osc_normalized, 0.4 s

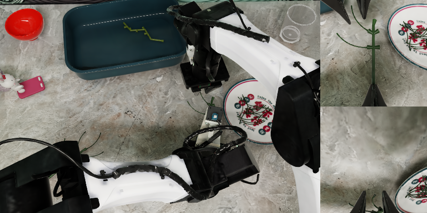R 379 -99 73, -1 -3 -100, 23 -97 2, 26. L 250 -104 51, 71 -14 -69, -21 -98 -2, 4. Camera 6 -7 716, 45 2 -89, 1 -100 -1

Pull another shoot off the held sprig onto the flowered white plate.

[-0.013, -0.011, -0.028, 0.000, 0.000, 0.000, 0.45, 0.000, 0.000, 0.000, 0.000, 0.000, 0.000, 1.00]
